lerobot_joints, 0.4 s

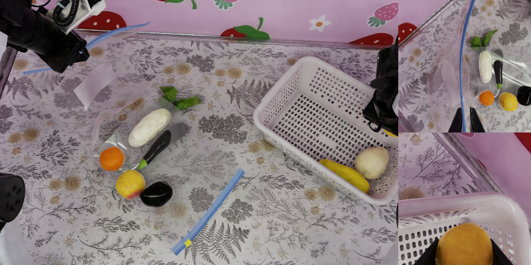R joints -8 115 91 -49 26 27, 430 -445 104, 20 -50 -84, -68 -69 25, 50. L joints -4 115 142 -91 16 34, 420 229 311, 40 -29 -87, -66 -75 -5, 8. Camera -17 4 839, 48 0 -88, 5 -100 2
{"right_j1.pos": -7.8, "right_j2.pos": 115.1, "right_j3.pos": 91.3, "right_j4.pos": -48.9, "right_j5.pos": 26.2, "right_j6.pos": 27.0, "right_grip.pos": 54, "left_j1.pos": -4.0, "left_j2.pos": 115.0, "left_j3.pos": 142.0, "left_j4.pos": -90.7, "left_j5.pos": 15.5, "left_j6.pos": 33.9, "left_grip.pos": 9}

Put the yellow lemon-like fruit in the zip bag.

{"right_j1.pos": -7.8, "right_j2.pos": 112.8, "right_j3.pos": 99.9, "right_j4.pos": -60.6, "right_j5.pos": 26.9, "right_j6.pos": 27.5, "right_grip.pos": 8, "left_j1.pos": -4.0, "left_j2.pos": 115.0, "left_j3.pos": 142.0, "left_j4.pos": -90.7, "left_j5.pos": 15.5, "left_j6.pos": 33.9, "left_grip.pos": 0}
